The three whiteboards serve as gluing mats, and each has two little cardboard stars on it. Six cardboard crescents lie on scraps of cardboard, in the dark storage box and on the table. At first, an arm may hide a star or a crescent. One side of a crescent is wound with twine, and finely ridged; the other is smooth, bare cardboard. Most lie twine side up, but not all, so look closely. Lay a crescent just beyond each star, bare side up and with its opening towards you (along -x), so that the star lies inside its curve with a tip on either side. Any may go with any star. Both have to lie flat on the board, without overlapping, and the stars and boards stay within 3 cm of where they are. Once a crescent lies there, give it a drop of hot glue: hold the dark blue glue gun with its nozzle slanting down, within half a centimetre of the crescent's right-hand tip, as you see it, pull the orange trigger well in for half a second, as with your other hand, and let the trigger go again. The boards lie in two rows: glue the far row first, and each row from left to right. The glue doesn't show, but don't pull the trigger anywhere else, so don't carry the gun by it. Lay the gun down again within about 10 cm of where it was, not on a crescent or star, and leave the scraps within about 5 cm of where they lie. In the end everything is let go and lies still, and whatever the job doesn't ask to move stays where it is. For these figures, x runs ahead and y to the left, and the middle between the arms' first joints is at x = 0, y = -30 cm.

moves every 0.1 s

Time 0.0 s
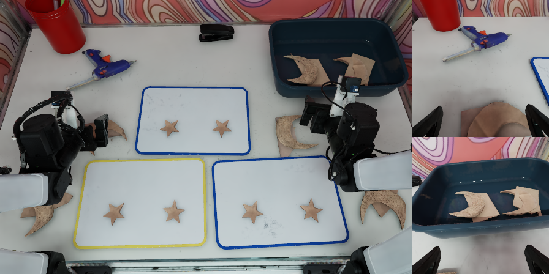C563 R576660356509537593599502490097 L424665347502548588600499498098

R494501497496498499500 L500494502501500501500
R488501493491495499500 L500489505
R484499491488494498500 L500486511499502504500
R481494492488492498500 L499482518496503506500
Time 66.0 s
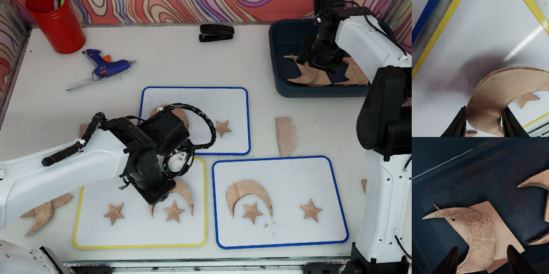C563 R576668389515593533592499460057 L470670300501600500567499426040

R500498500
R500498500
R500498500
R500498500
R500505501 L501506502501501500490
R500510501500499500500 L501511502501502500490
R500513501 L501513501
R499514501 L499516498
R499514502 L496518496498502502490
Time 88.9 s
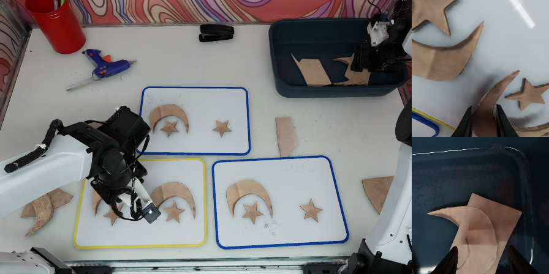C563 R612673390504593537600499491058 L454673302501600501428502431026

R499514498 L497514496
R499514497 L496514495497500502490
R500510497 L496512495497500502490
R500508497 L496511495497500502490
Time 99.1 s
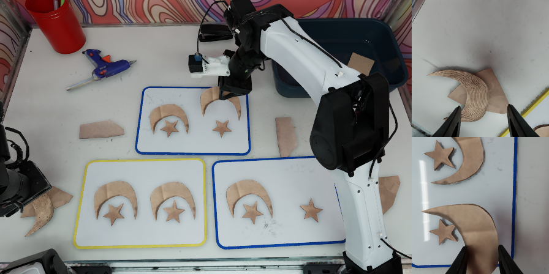C563 R509661363465593504501497600036 L402664299480596520576502565053

R498517489495492501490 L492510498501487500500
R499516488495493501490 L493511497501488500500
R500516488495493501490 L493511496500488500500
R500517488494494501490 L493511496500489500500
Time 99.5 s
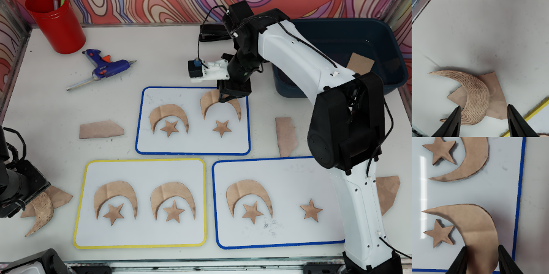C563 R508664363465593502496496600036 L401665300479596520570500572053

R501517488494494501490 L493511497500490501500
R501516488494494501490 L493510496500490501500
R501515489494494501490 L494511496500490501500
R501512489494496501490 L495509496499492501500
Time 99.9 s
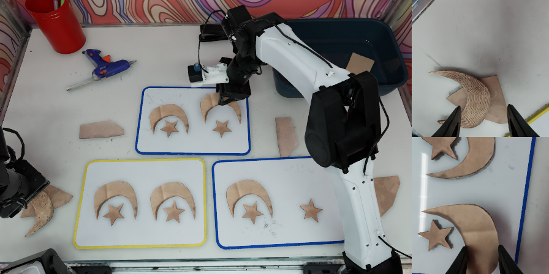C563 R508668362465594500491497600036 L400666300478596520565499576053

R502510489494497501490 L496509496499494501500
R502505489495498501490 L496508496499496501500
R502503490495499501490 L496507496499496501500
R502504489494499501490 L496508495498497501500
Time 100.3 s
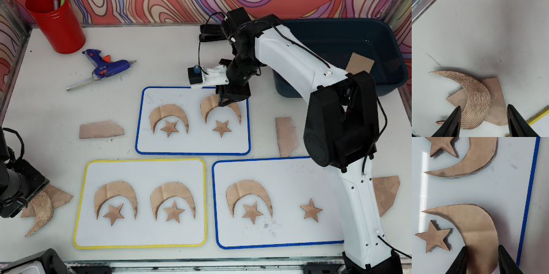C563 R508669362465594500490497599036 L400667300478595520563499577053

R502504489494499501490 L497508495498497501500
R502504489494499501490 L498507495
R502504491495499500490 L498503497
R502503493496500500490
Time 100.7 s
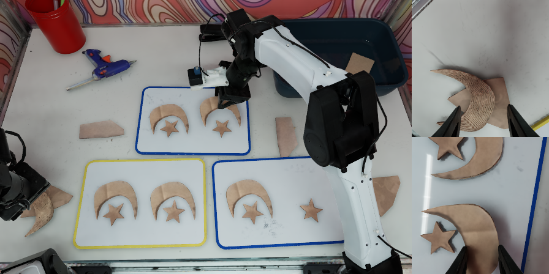C563 R508669361463593497489499599036 L399668299477596518562500579053

R502502496
R501502498
hold
hold
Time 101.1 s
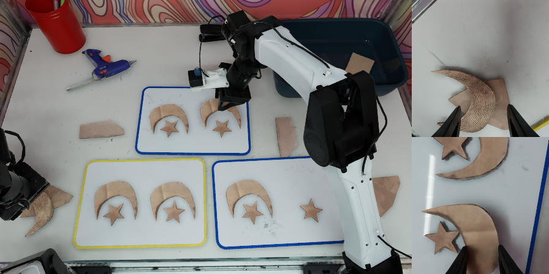C563 R508670360463593495489501599036 L399668299476596518561501579053

hold
R501506500 L500507500
R501511500500500501490 L500513500
R500512501 L500515500
R498508505502500502490 L499513502
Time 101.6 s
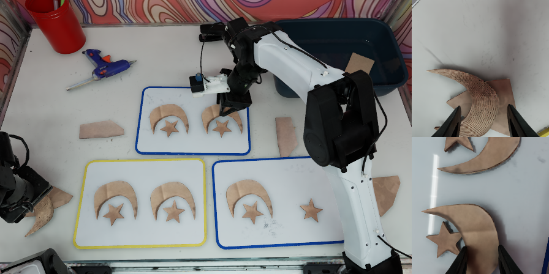C563 R509673357464593492489505599036 L399672298477596516561502579053

R497505507503500502490 L498509505
R498506507503500502490 L499508505
R498506506503500502490 L499507504
R499506505 L500507503
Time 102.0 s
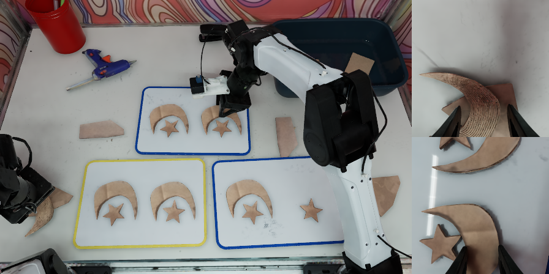C563 R509675358463593492489504599036 L399675298477596517561501579053

R499504506 L500507503
R498502506503500501490 L500506502
R498501506503500501490 L500504502
R498500505 L500502502
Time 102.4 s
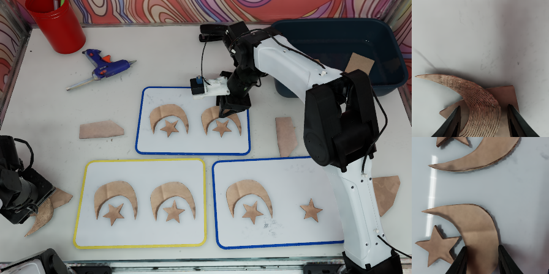C563 R508676358463593493489504599036 L399676298476596517561501580053

R499500505 L500502502
R499500504 L501502502
R499500504 L501502501
R499500504 L501502501
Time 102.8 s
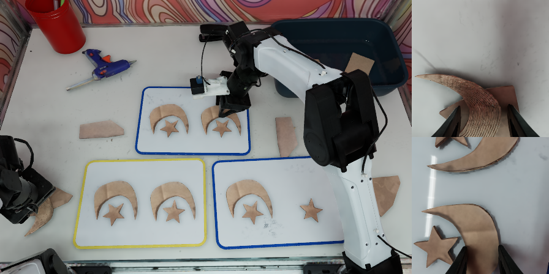C563 R508676358463592493489503599036 L399676299476596517561501580053

R499500503 L501502501
R499500503 L501502501
R499500503 L501502501
R500500503 L501502501
R499500503 L501502501
R499500503 L501502501
R500500502 L501502501
R500500502 L501502501
R500500502 L501502501
R500501502 L501502501
L501502501
L501502501
R500500501501500500514 L501502501501500500473
R500501501500500500508 L501502501501500500473
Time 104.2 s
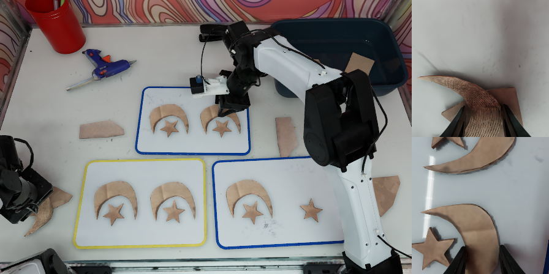C563 R508676360461592495489501599043 L398676299474595517560502580039

L502502501500500499485
R503500496 L503501500500501499491
R503500495497500498500 L503501500500501498491
R503500496 L503501500500501498491
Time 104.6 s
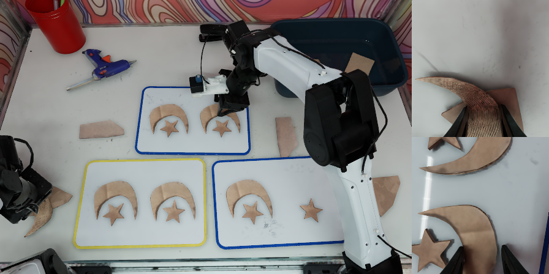C563 R507676360461592496489500599044 L398676299474595517560502580036

R503500497 L503501500
R502499497 L503501500
R502499497 L503501500
R502500498 L503501500
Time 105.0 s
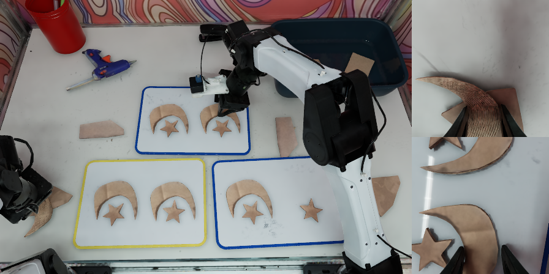C563 R508676360462592495489501599044 L398676299474595517560502580036

R501500498 L503501500
L503501499
L503501499
L502501500
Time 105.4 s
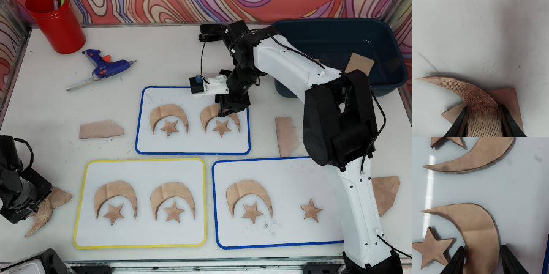C563 R508676360462592494489502599044 L398676299474595517560502580036

L502501499
L502501499
L502501499
R499493501502501501500 L501494503503500500490
R499486502503501502500 L500487507507500502490
R498474504506500503500 L498475511514500504490
R497462506509500504500 L493464514518500508490
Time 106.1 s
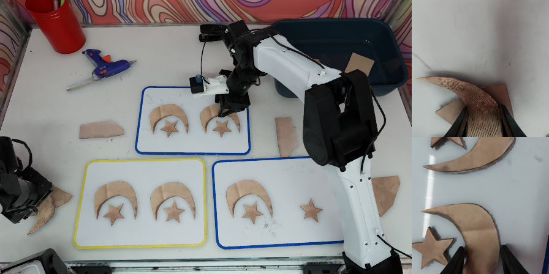C563 R508676360462592494489501599044 L399674300476594525561494579036

R497456505506502507500 L503459512515500504490
R496451503502504509500 L517462507509502499490
R496455503502504509500 L516473502503501497490
R492457499497506513500 L521473506504502492490
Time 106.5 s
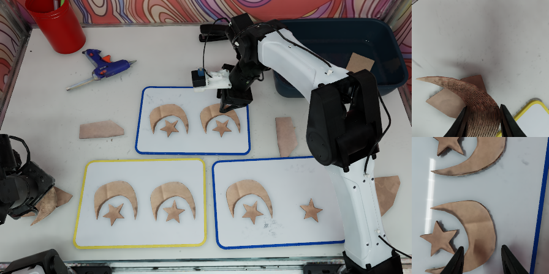C563 R509671360461592494492503600044 L405666303481591536565484575036

R489458493493508517500 L524474509504503488490
R488459494495507516500 L519476509504502491490
R486457493494508517500 L523475515505504489490
R485455490493509519500 L527476517505505486490
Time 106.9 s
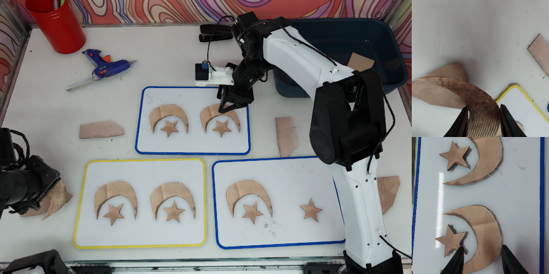C563 R508669358453588490498511599044 L412663305493592538565475572036

R486459491495507517500 L520479515505503489490
R486460489493507518508 L523477518506504488490
R485460489492508519508 L528476520506505486490
R487464491494507517500 L522478519506504489490
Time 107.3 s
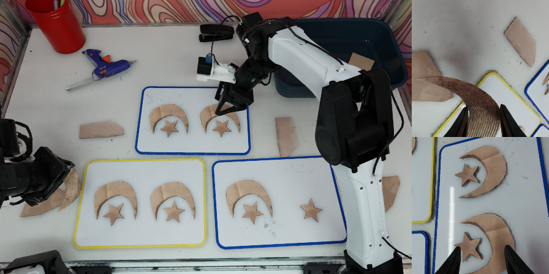C563 R506664354442580483506524597051 L422660309514591539565462566036

R487462490494508518500 L524476522507504487490
R485459491493509519500 L527476525508505485490
R486460494496507517500 L521477523508504489490
R485459494496508519508 L524474527509504488490
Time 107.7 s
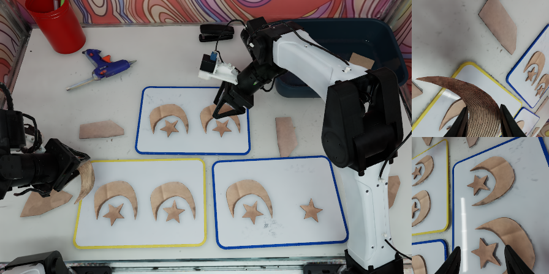C563 R505662350434572480512536592053 L431658313530587539561451562036

R485459492494509520508 L527472529510505486490
R488462493496507518500 L521475527509504489490
R486459495496508519500 L524474529510504487490
R485458494495509521500 L528473531511505484490
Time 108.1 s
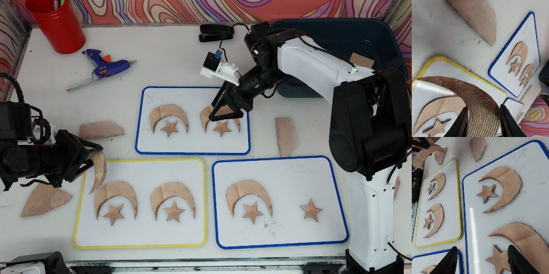C563 R503659347425563479516548586059 L439656318545580539556440557036

R488461495497507518500 L522474528510504488490
R486459495497507519508 L525472530511505486490
R484457494496508521508 L529469532511506484490
R487461494497506518500 L523472528510505488490
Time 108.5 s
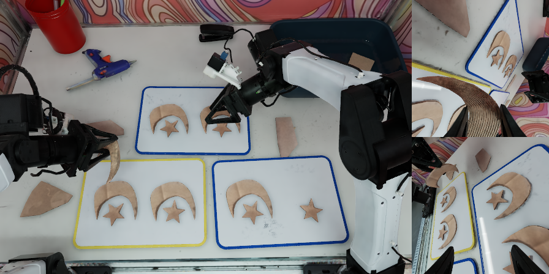C563 R501656343417553480519559578066 L448654323560570538549430552036

R486459494497506519500 L526471530511505486490
R484456495497507521500 L529469532512505484490
R487460494498505518500 L524472529511504487490
R485457494498506520500 L527471530511505485490
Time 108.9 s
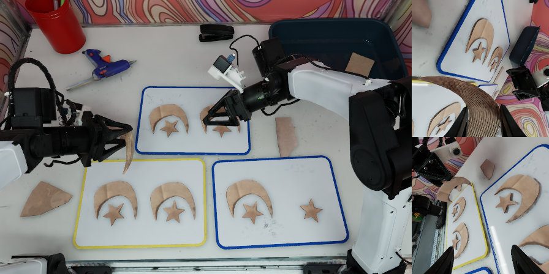C563 R500654341411542484521569569067 L456652327572559536540422547036

R482454494498506521500 L530467533512505483490
R485459492500504519500 L525470529511505486490
R483455493500504520500 L527468531512505484490
R482452494499506521500 L530465533513506482490
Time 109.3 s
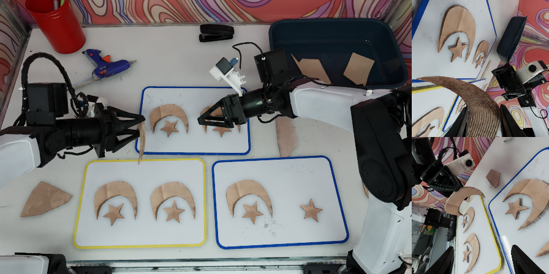C563 R497652339406531489519579558067 L464650332583546533530415543036

R485456493501504518500 L526468529512504486490
R484453495502504519500 L526467528512505485490
R484451497504504519500 L524465528513504485490
R486455494503504518500 L525468528512504485490
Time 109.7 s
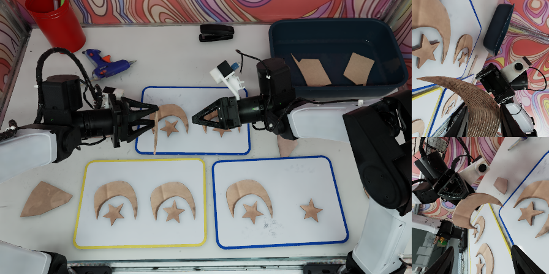C563 R493650337402520494515586548067 L472648337590532529519410539036

R488459495505502515500 L519471523511502489490
R489463498506503514500 L516469521512502490490
R491469499506503512500 L515469520512501491490
R492477497505503511500 L515473519511501492490
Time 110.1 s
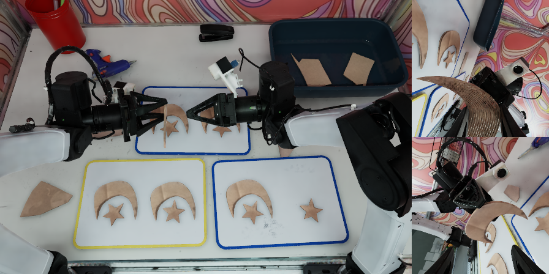C563 R490644337401511497508589546067 L477646340594522526512407536036

R493482497504503509500 L514475517509501493490
R494483496504503508500 L512475517510500493490
R494482496504503508500 L511475517510500494490
R494482496505502508500 L511477516509500494490
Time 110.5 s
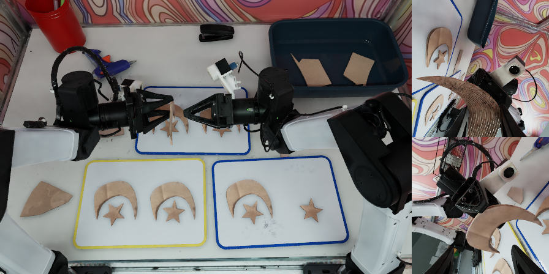C563 R489643337400507499506591542067 L480645341596516524507406534036

R494484496505502508500 L511477516509500494490
R496485496505502507500 L508477515509499495490
R498485496506501506500 L506479513508498496490
R499484496507501505500 L503479513508498497490
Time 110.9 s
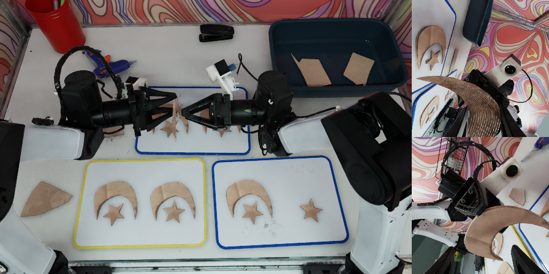C563 R488643337400505501505592539067 L482643342596513523504406533036

R499484496508501505500 L503481512507498498490
R499485496508500505500 L503484512507498499490
R499485496508500504500 L502484512507497499490
R499487497507500504500 L502487510506497499490
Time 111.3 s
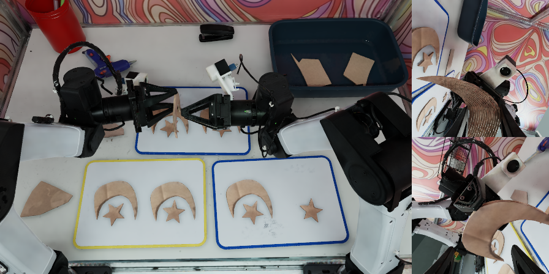C563 R488642336400503501503591542067 L483640343597510523503404529036

R500489498506500503500 L501492508504497500490
R500491499504500502500 L500496505
R500493499503500501500 L499498504
R500495500
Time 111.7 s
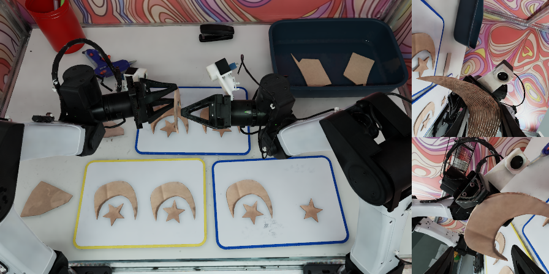C563 R487641336400501501502589545067 L483639345596510526502404527036

R500495499
R500495499
R500496500
hold
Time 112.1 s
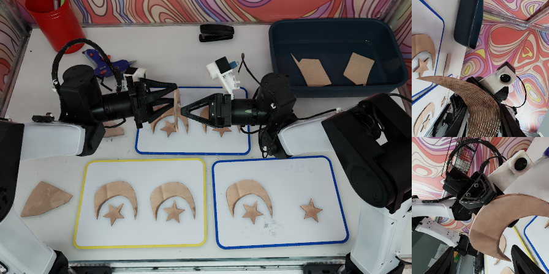C563 R487639336400501501501589546067 L483639345596510526502404527036

hold
hold
hold
hold
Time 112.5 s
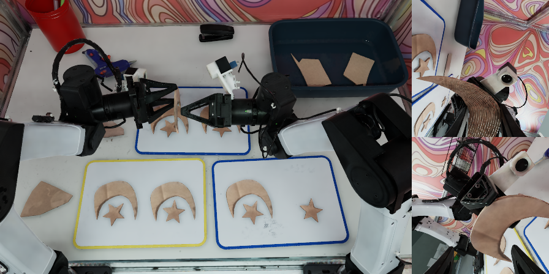C563 R487639336400501501501589546067 L483639345596510526503404527036

hold
hold
hold
L500498499
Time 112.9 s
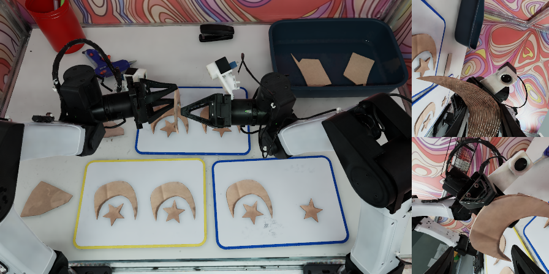C563 R487639336400501501502589546067 L483640345596510526503404528036

L500498499
L500498499
R496500502500500501500
R493500503499499502500
R493500503
R491501504
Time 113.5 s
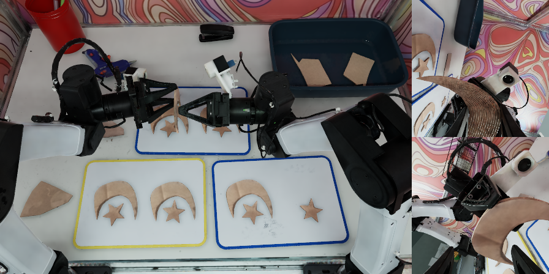C563 R486638336400500500500589546067 L483639345596510526503404527036

R491505504
R489507503
R489508503
R491508504
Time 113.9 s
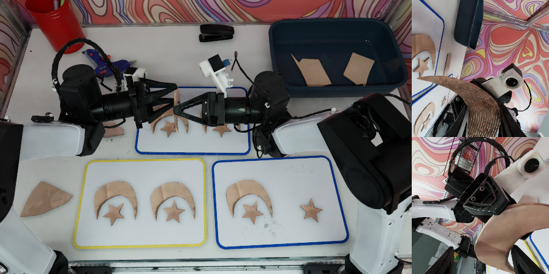C563 R483637335400499500499588547067 L483639345596510526503404527036

R494509505
R497509505
R498510505
R498510505
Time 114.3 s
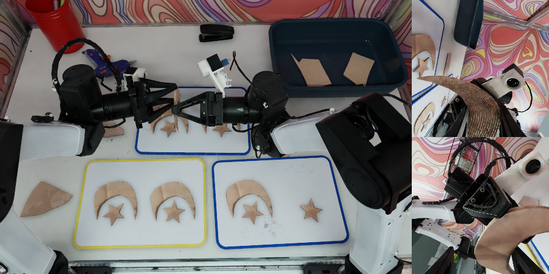C563 R483637336400499500499588547067 L483639345596510526503404527036

R498510504
R498508503
R499503502
hold
